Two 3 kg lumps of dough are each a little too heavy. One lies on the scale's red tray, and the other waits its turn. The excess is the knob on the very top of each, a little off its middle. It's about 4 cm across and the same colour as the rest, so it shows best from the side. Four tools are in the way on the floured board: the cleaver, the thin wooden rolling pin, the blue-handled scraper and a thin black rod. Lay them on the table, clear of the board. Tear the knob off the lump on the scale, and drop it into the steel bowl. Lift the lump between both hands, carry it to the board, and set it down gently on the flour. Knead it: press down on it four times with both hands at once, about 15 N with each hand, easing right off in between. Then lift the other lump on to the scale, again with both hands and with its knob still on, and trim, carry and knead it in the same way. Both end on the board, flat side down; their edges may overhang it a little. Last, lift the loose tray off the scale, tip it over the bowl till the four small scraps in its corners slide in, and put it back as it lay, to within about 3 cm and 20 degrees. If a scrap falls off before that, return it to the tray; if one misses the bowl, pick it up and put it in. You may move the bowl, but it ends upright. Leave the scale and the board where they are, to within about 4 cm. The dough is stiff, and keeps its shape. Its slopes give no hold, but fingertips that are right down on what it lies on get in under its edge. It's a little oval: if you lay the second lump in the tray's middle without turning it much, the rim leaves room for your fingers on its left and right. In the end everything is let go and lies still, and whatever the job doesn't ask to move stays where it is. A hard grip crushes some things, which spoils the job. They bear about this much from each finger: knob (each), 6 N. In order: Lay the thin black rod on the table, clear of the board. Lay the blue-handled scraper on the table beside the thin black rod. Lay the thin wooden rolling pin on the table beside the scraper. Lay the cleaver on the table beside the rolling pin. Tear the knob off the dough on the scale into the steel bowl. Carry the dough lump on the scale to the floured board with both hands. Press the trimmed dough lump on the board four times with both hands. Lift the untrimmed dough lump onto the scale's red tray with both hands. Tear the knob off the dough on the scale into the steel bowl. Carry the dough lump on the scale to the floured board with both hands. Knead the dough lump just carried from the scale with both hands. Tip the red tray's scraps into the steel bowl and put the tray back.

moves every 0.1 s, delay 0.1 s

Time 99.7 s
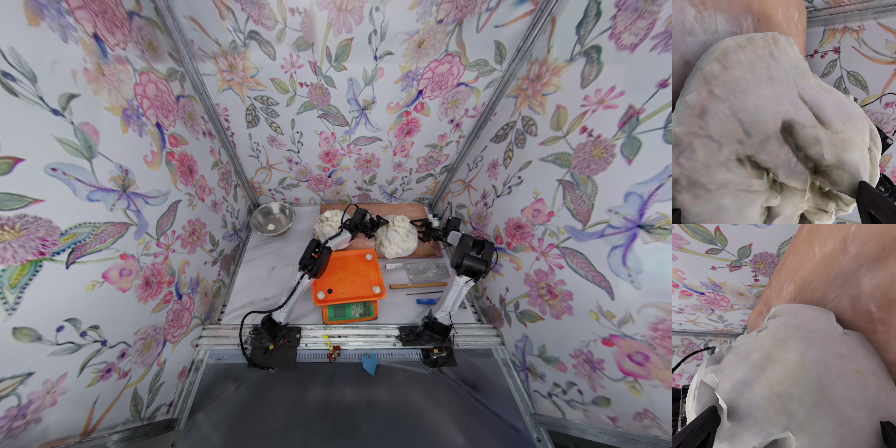C550 R605702413428533562540592498094 L565700412590534529536407499094

R449541458473488527500 L518576456486507510500
R450540458473488526500 L519573456486507510500
R451539459473489525500 L519572456487507510500
R451539459473489525500 L519571456487507510500
R451539459473489525500 L519572456487507510500
